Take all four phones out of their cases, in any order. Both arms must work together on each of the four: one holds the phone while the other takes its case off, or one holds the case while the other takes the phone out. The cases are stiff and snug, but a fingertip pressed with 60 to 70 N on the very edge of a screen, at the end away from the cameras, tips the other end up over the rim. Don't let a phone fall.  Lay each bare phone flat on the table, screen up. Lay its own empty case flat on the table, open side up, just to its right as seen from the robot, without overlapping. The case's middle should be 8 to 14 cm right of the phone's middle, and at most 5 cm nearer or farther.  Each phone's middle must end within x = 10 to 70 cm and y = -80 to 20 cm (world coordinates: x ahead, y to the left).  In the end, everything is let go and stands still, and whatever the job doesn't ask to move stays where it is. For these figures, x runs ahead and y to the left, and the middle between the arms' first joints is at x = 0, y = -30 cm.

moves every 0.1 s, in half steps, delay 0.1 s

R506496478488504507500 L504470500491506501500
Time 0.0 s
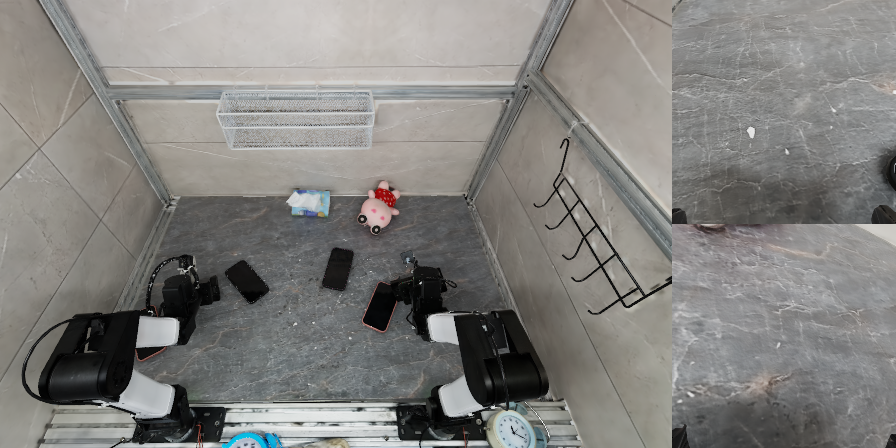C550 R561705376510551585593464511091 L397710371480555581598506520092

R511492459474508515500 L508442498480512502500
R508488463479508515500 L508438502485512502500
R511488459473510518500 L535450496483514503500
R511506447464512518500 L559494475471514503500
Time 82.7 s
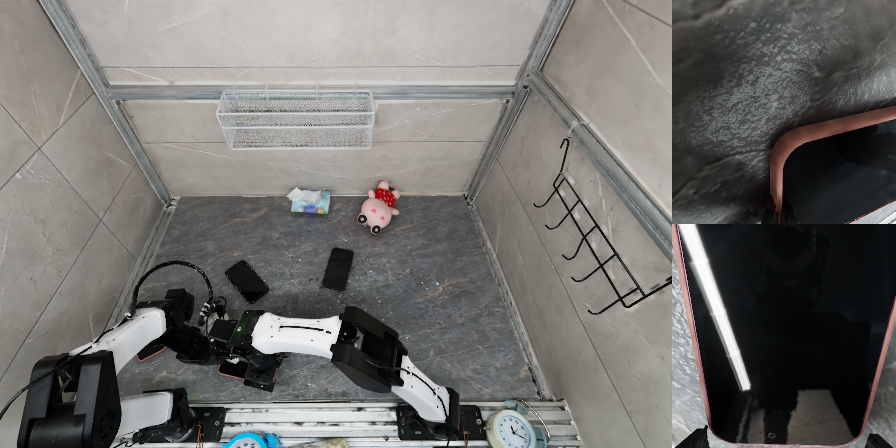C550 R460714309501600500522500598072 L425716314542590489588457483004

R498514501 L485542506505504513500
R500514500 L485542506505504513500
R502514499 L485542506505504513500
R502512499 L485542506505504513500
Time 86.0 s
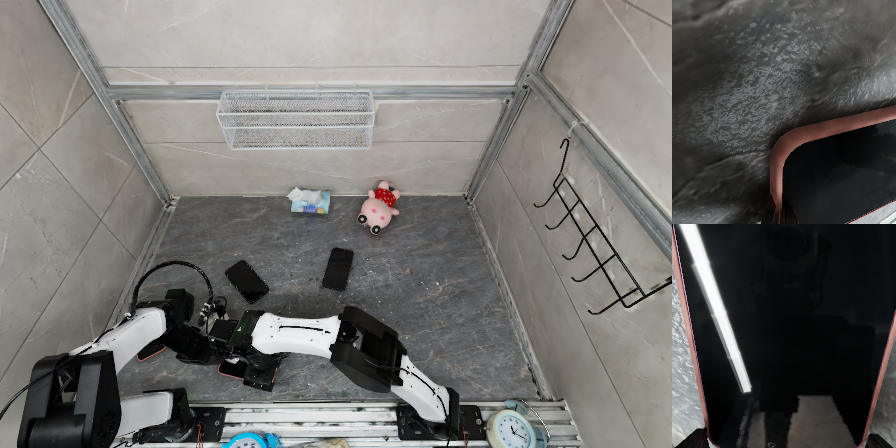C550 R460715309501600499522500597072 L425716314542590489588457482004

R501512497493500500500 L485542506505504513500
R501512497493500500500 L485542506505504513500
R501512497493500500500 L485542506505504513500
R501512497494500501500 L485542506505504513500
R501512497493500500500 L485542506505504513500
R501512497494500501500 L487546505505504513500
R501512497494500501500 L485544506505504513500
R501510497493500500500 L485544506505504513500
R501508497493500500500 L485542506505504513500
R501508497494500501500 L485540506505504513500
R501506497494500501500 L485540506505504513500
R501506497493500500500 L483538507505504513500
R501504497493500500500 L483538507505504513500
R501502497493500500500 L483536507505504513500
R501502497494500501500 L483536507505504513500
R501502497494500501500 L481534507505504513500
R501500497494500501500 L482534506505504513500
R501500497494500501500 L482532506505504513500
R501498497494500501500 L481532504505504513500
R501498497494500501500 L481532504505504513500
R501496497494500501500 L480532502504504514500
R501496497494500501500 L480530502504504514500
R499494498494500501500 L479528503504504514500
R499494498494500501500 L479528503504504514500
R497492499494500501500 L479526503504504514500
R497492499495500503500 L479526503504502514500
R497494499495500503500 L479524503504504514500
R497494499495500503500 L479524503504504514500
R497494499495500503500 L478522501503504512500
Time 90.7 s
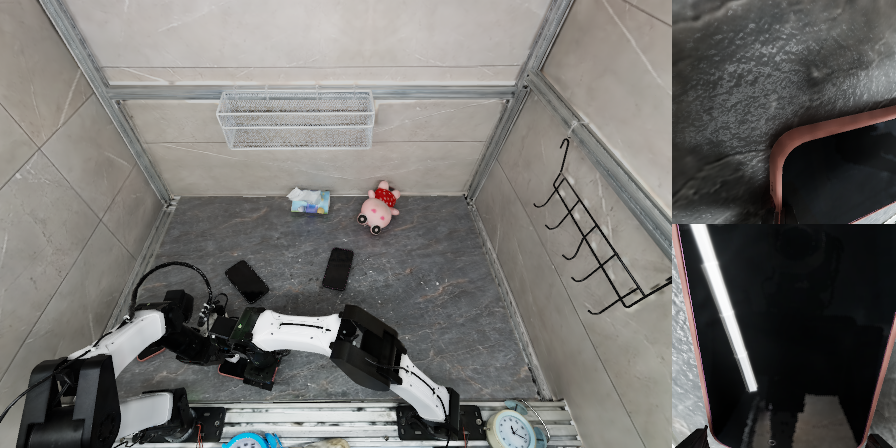C550 R460715309500600496523504597072 L426716314542590491588457482004

R503506501 L493578421479510515500
R503506501 L493578421478510513500
R502506499 L493578421478510513500
R502502499 L493578421478510513498
L493578421478510513498
R503502501500500500495 L493578421478510513499
R503500501500500500495 L493578421478510513499
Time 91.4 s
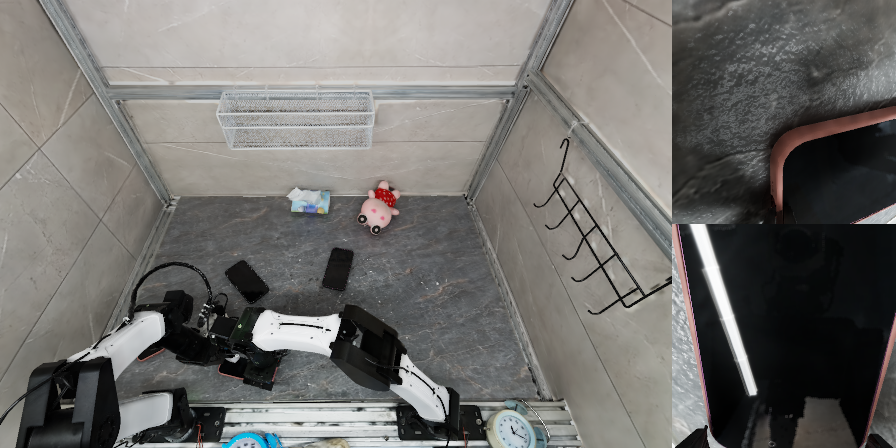C550 R460715309500600496523504597071 L425716314542590492588457482003

R503502501500500500492 L493578421478510513499
R502502499500500500492 L493578421478510513499
R502502496500500500492 L495578420478510513499
R501502495 L495578420478510513499
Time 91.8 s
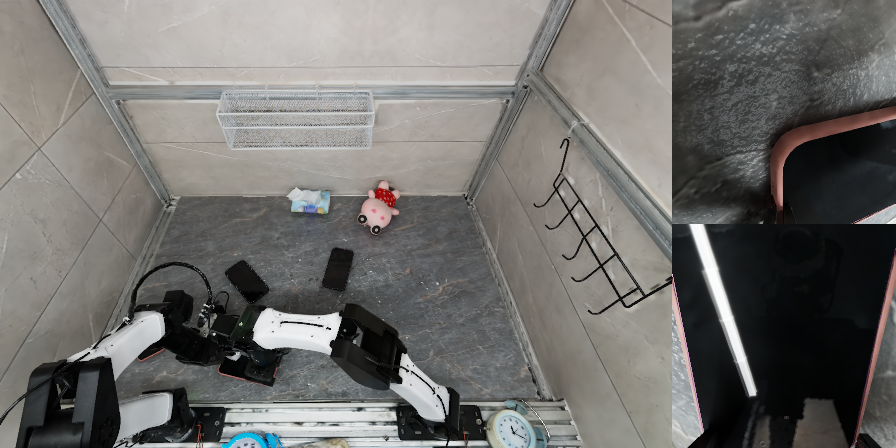C550 R460715310500600496523503597061 L425716314542590492588457482003

R500502493 L493578421478510513499
R501500490 L493578421478510513499
R501500490 L493578421478510513499
R501500490 L495578420478510513499
R500500493 L495578420478510513499
R500500493 L493578421478510513499
R499500491 L493578421478510513499
R499498491 L495578420478510513499
R500498493 L491572438482508513514
R500498493 L491566452485508514507
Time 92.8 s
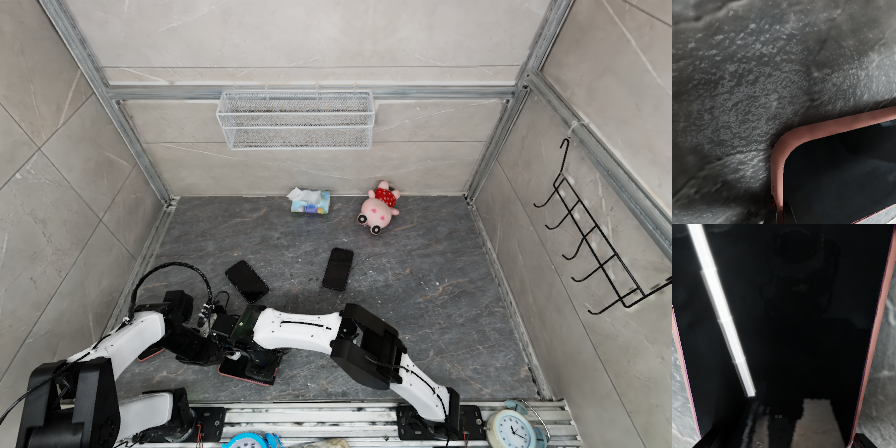C550 R460715311500600497523503597059 L425716314541591492589458482005

R499498491 L490560464488506512500
R500498493 L497558463488506507500
R500498493 L491552468488506512500
R500498493 L489548477490506511500
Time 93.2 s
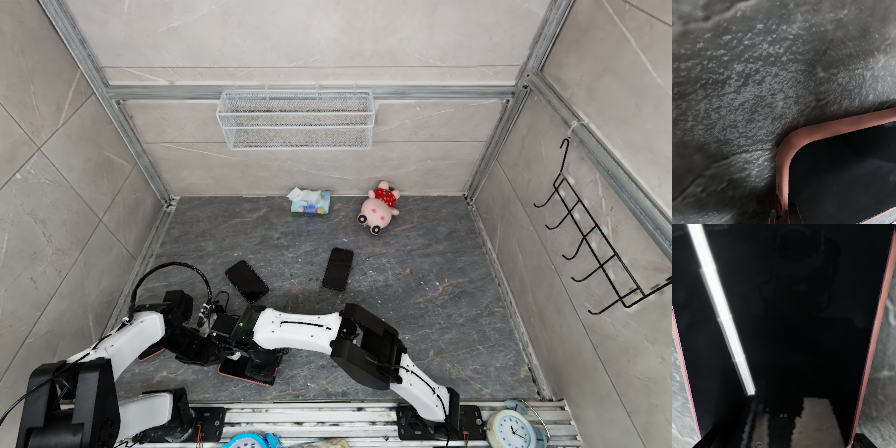C550 R460715311500600497523503597059 L425717314541591492589458482008

R500498493 L489544485494506510500
R500498493 L489542490495504512500
R500498493 L488538495499504510500
R500500493 L488536500500504512500
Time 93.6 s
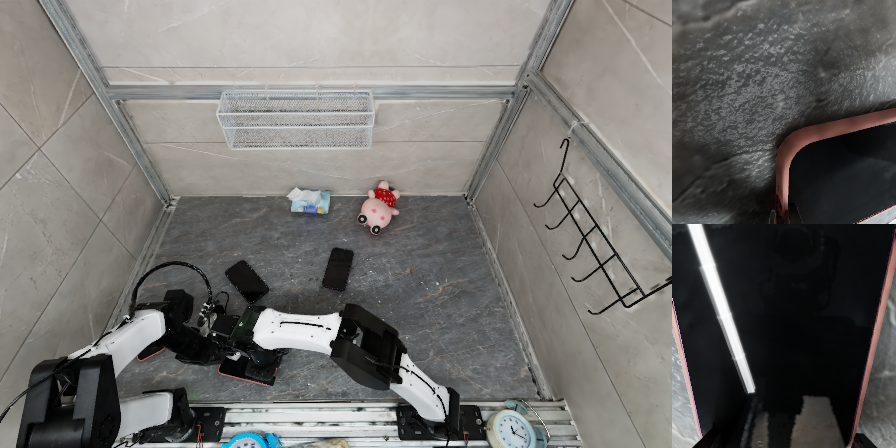C550 R460715311500600497523503597059 L425716315541591491589458482008

R500500493 L487534505502504511500
R500500493 L487534505502504511500
R500500493 L487534505502504511500
R500500493 L487536501502504511500
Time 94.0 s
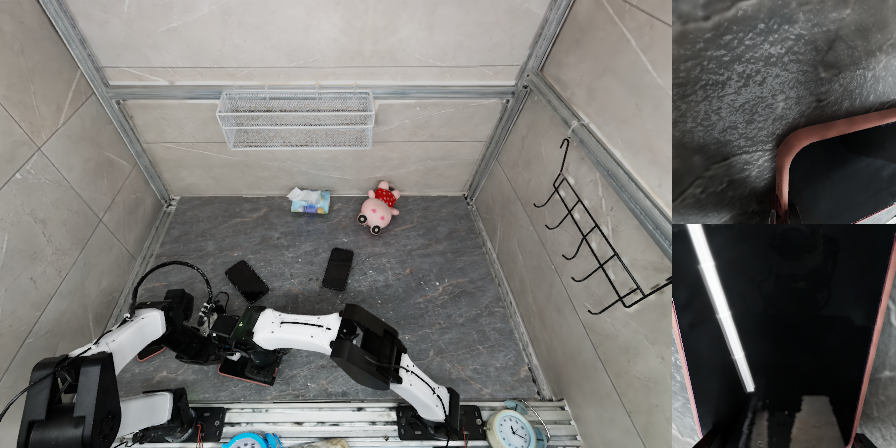C550 R460715311500600497523502597059 L425716315541591490589458483008

R500500493 L487536501502504511500
R500500493 L487536501502504511500
R500500493 L487536501504504511500
R500498493 L487536501502504511500
R500500493 L487536501504504511500
R500500493 L486536504504504511500
R500500493 L487536501504504511500
R500498493 L487534505504504511500
R500500500500500500500 L500500500500500500500
hold
L500502496
L498504492
L498502492
L497500495
L497498495
R500500504 L497496495
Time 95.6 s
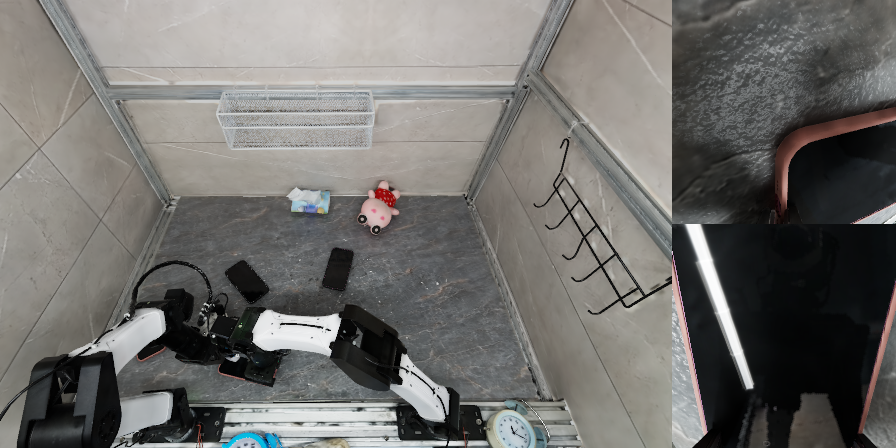C550 R460715310500600497522503597059 L425716315541591490589458483008

R500500504 L497494495
R501500506 L497496495
R501500506 L497496495
R501500506 L497496495
R501500506 L497496495
R501500506 L497496495
R501500506 L497496495
R501500506 L497496495
R501500506 L497496495
R500500504 L497496495
L497496495
R501486502 L494488497
R501474502 L491480496
R501476502504500500500 L491480496497502502506
R501476502509500499500 L492480498498502501506
R499478505510500501500 L497482502
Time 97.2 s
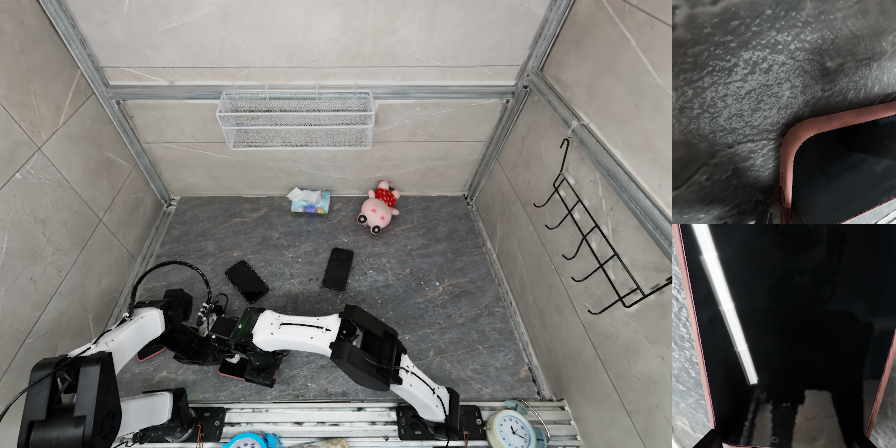C550 R460715309501600496522504597059 L424716313539591488590459483013

R498478508510500501500 L500482504
R499478510510500501514 L501482506
R499478510510502501514 L502482508
R499478510510502501508 L502486508
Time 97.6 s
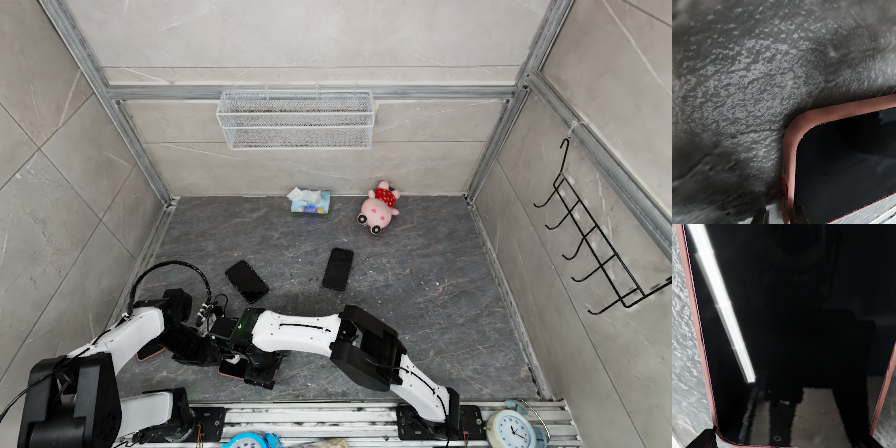C550 R460715309501600496522504597071 L423715314539591488590459483013

R496478509510500501500 L503492505
R496478509508500502500 L504496500
R493480509505500504500 L504496500
R496486505 L505498501
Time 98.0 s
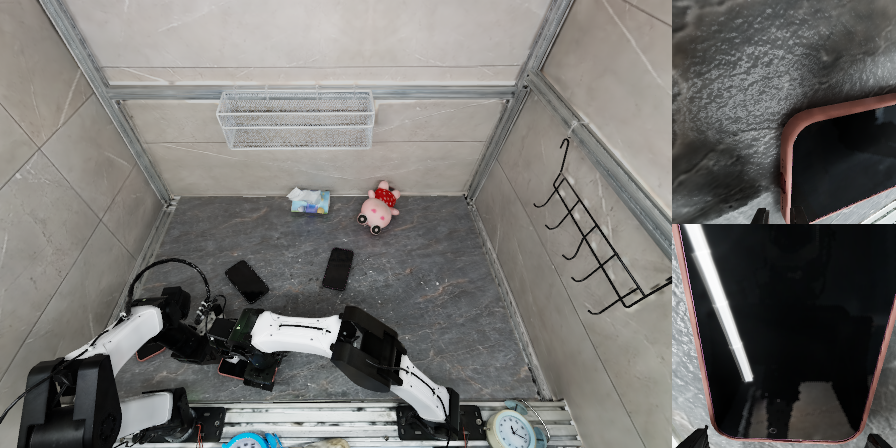C550 R460713309502600499522501598072 L423714314539591488590459482013

R497494502 L504498502
L502498503
hold
hold
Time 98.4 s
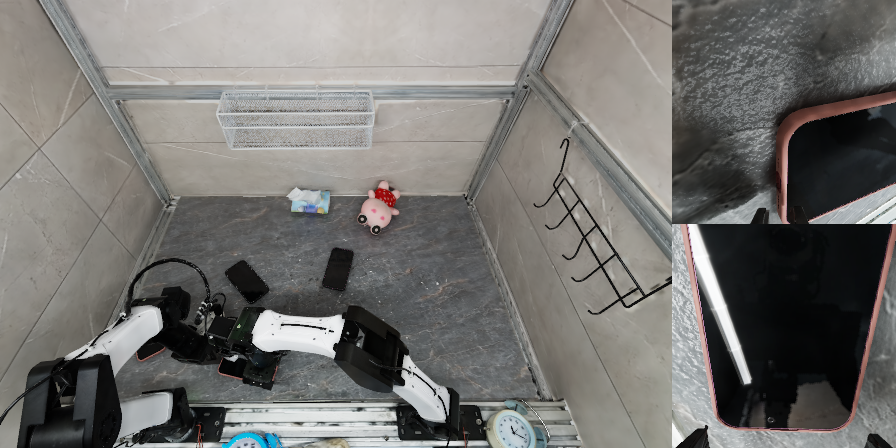C550 R460712310501600500522500598072 L424714314540591488589458482013

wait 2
L506508503
L513516506502498499500
L515522505
L516528500
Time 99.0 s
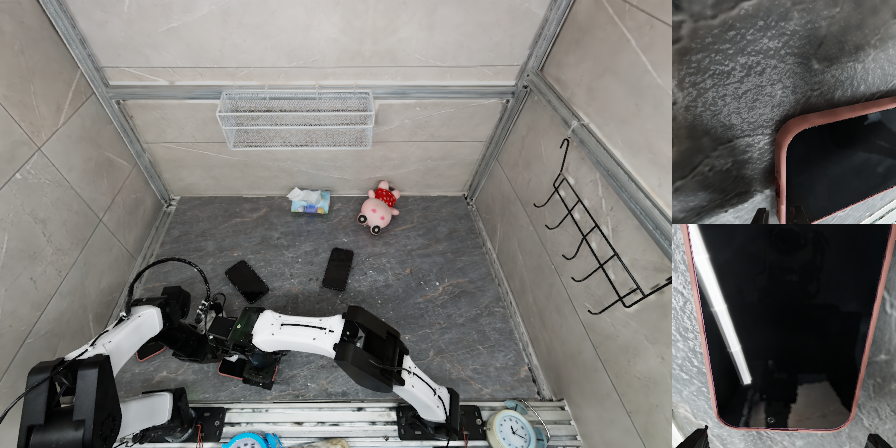C550 R460712310500600500522500598072 L424714316541591490589458481013

L512526493
L507520491
R500506500 L505514493497498499495
R500510500 L504514491496498500495
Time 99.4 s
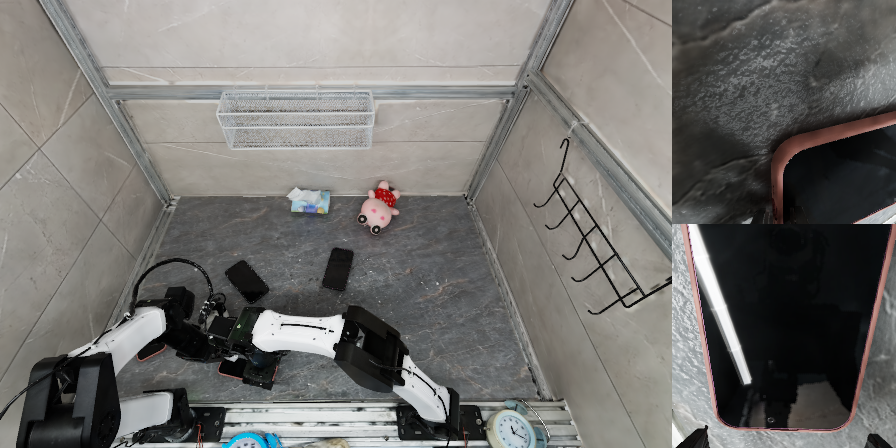C550 R460712310500600500522500598072 L425715316541591491589458481011

R502514499 L503514489
R502518496 L503514489
R504518495 L500518488495500503500
R507518496 L499522491
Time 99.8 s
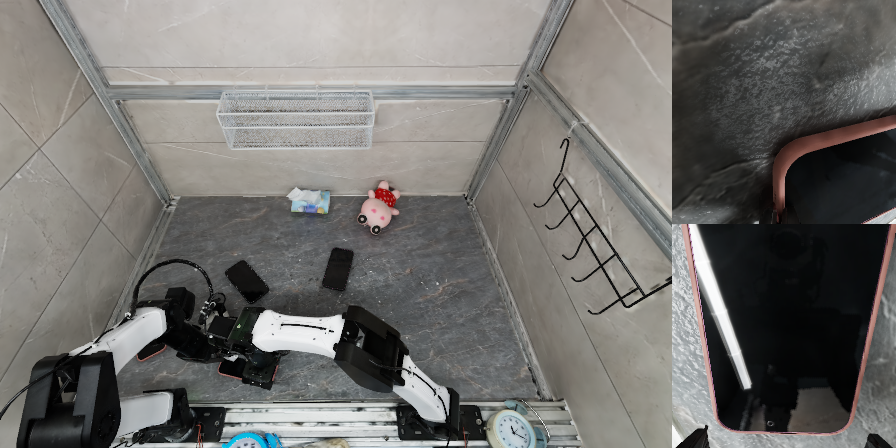C550 R459712310499600500522500598072 L425716316541591491589458482006

R510518497 L498528489499502505500
R511518496 L497528488496502505500
R511518496 L496534486497504506500
R510516497 L495540487498504508500
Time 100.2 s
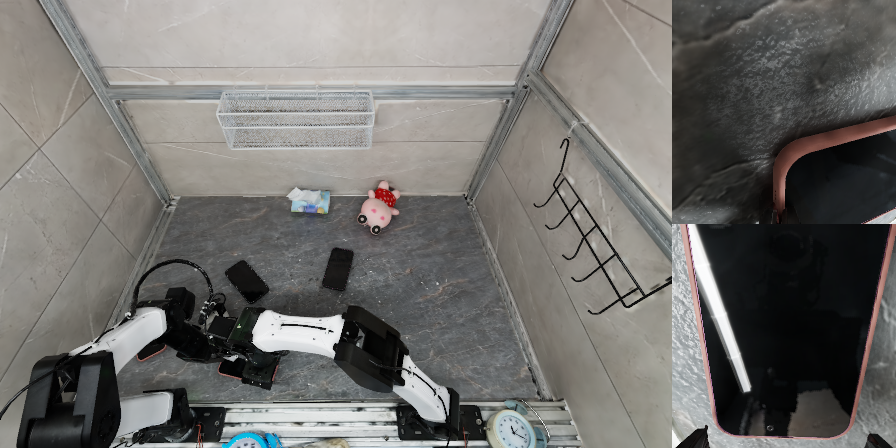C550 R460713310499600500522500598072 L425716316541591491589458483006

R505510497 L493544488498504508500
R503508498 L493546488499504510500
R502506499 L493544488499504510500
R502504499 L493542492501504509500
